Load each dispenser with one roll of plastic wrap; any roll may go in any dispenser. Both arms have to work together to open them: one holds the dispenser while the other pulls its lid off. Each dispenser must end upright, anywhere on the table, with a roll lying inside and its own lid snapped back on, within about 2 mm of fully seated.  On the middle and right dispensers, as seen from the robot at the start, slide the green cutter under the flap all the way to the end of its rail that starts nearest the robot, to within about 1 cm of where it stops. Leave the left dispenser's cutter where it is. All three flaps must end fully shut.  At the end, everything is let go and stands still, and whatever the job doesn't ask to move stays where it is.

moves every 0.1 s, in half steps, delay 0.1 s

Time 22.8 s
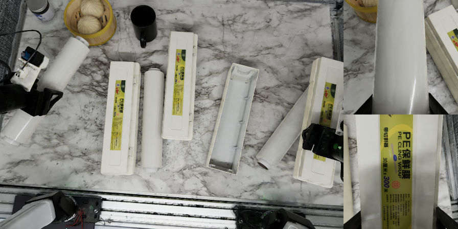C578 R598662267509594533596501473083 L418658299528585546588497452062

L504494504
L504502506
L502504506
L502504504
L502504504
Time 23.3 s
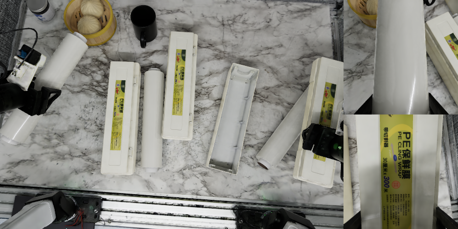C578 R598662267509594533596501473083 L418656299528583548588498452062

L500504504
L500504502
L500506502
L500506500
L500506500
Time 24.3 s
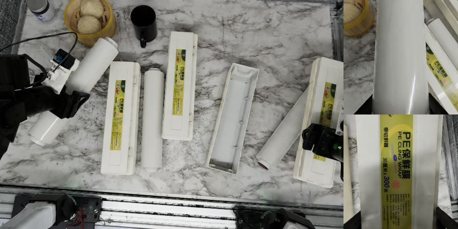C578 R598662267509594533596501473083 L441658296534583544584495445062

L629486505510460501490
L627488511512458501490
L627490517512456499490
L630482527516456499490
L637466535524456496490
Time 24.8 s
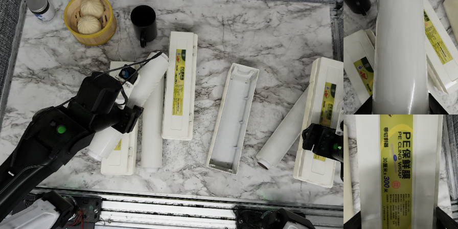C578 R598662267509594533596501473083 L476661288532585542586493449062

L641458538528458494490
L643458536528458494490
L641462534526458494490
L638466531524460496490
L632470525524460500490
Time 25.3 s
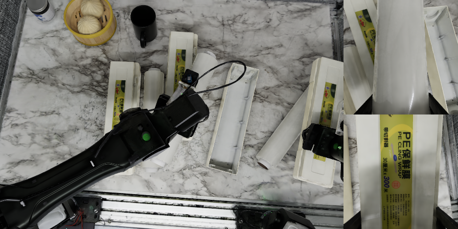C578 R598662267509594533596501473083 L512660286531582548590491457062

L626472521522462502490
L616480520522464504490
L604486521522464506490
L550508527522468504490
L498530530522470504490
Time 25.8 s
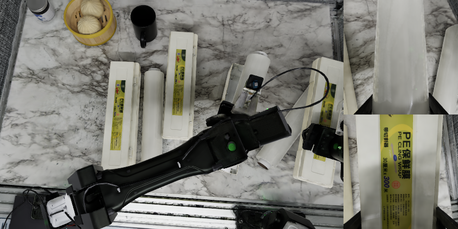C578 R598662267509594533596501473083 L549660284533578553592484465062

L458534531523474508490
L459516543524476504490
L473466548530478494490
L485434551531480490490
L483426551531480490490
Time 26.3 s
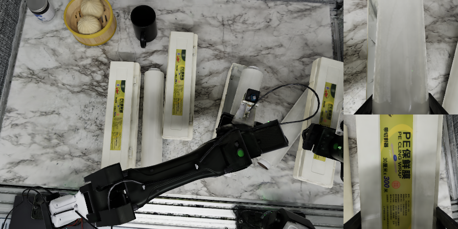C578 R598662267509594533596501473083 L549676281527581552594488469062

L477428548530482494490
L473432544528482498490
L471434544528482500490
L471436540526484500490
L472444536524484500490
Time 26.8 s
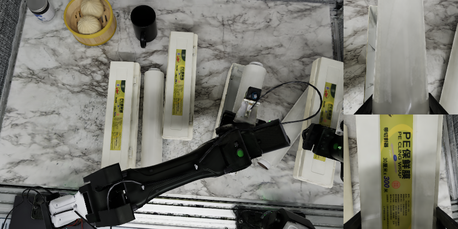C578 R598662267509594533596501473083 L550674282529579555594486470062

L476460532520486501490
L480482523514490505490
L487504515509492507490
L491516509505496508490
L496518502502498506490
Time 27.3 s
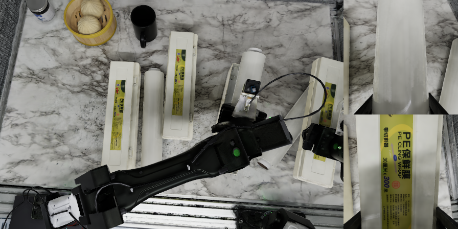C578 R598662267509594533596501473083 L547664287527572564596486474062

L498520500
L500518498
L502516498
L504514498
L502514498
L504538504496500506490
L505564512495500512490
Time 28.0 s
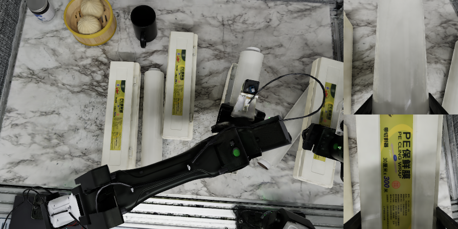C578 R598662267509594533596501473083 L547665287526571565596488475062

L505582512493500517490
L503584510493500517490
L502554500495502510490
L505522490496504506490
L505502480498506502490
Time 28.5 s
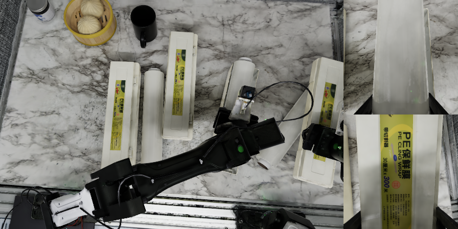C578 R598662267509594533596501473083 L546680288518576563597497476062

L500504472496506504490
L496510472496506506490
L496516470494506506490
L494526466493508509490
L494534464489508511490
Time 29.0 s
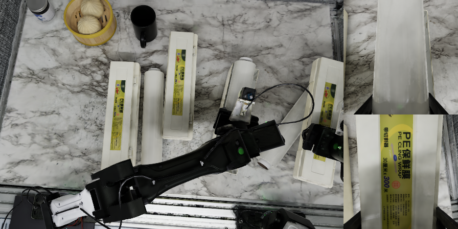C578 R598662267509594533596501473083 L546680287517574565597499476062

L492532464487508511514
L492532464485508509508
L492530464485508509506
L488528467485508511500
L482500469483506513494
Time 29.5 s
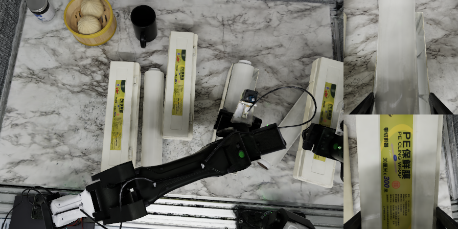C578 R598662267509594533596501473083 L548680287518572566597498475070

L482470469483506513494
L481430479487524511495
L475406488489542509500
R460502499 L461442513489562513486
R420506496 L455482543491574511487
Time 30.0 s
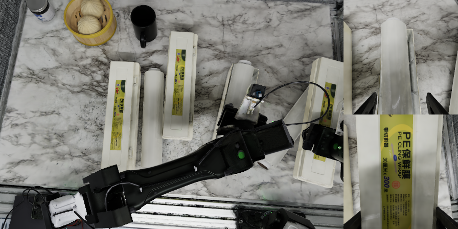C578 R598662266509594533596500473083 L547665287526570566594496467060

R385506492 L456530565493582511481
R383504488502506500490 L470556566495590510488
R393504487500514500490 L488554555496598504481
R401508487500520498490 L499536544498604498487
R445518492500522498490 L501522540498606494481
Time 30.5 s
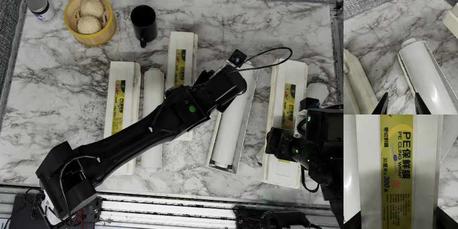C578 R573663266504594534598502483083 L535664308545570555577500436029

R488530497500524496490 L499522540497606492487
R518524503500522496490 L502532528496600494481
R517512509504516494490 L505548514492594497487
R511498515506510496490 L509566481484582501500
R509496513506506496490 L511568461480570503500
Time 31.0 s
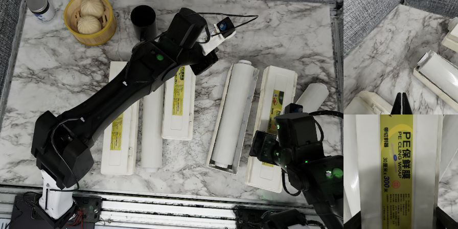C578 R567667263507595531597501476083 L530659328569562537543507410000

R509498511504504496490 L512566443476554504500
R509498511504504496490 L510560441474540504500
R507498510504504496490 L506556443472530504500
R504498506 L505556452472524504500
R504498504 L503556456472520502500
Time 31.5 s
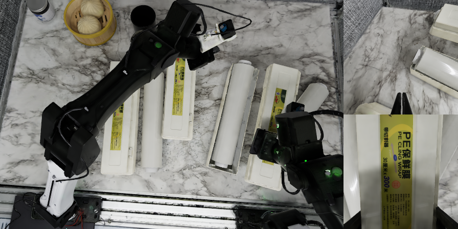C578 R568667264509594532596500474083 L532660328574563525525509404000

L503560456472518502500
L501554460474516502500
L500538466478512502500
L500520472484510499500
L501506482490506499500
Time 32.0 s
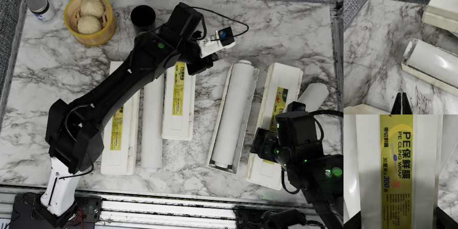C578 R569667265510594533596500473083 L532666324574566516519502402000

L501498490496504498500
L502498496
hold
hold
hold
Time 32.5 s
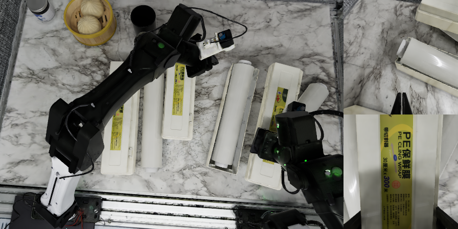C578 R569667265510594533596500473083 L532667322574566510516497401000

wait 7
R520478503 L513498483500476500514
R543454507 L523496462498454500511
R581456514 L532490446496434500519
R604468519500492502490 L552450442504424494510
R601492515498486502490 L555420458511416487517
R583498518498480502490 L540420471511410485512
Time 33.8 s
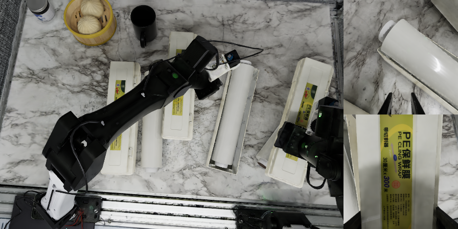C578 R585662266513594532593499464083 L537675309564573524541495409025

R550490527504476504490 L526436476507406487517
R532484534508474503490 L518454473503404490511
R512482529510478503490 L514460469501402492517
R498484524510482503490 L516460465500402494512
R491484521508488503490 L508486469498412496513
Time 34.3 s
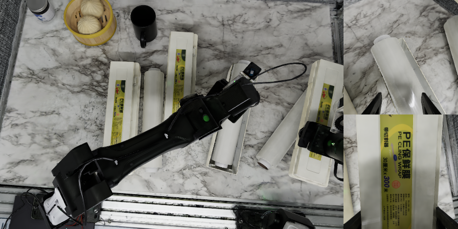C578 R597664267512595529595498468083 L546668299549571550575496434050

R489484519508490503490 L490520473496420504507
R491484519508494503490 L465552486495440510500
R491486517508494503490 L458560503499456510500
R493488515506496502490 L457542511501472508500
R497492510 L469522512502480506500
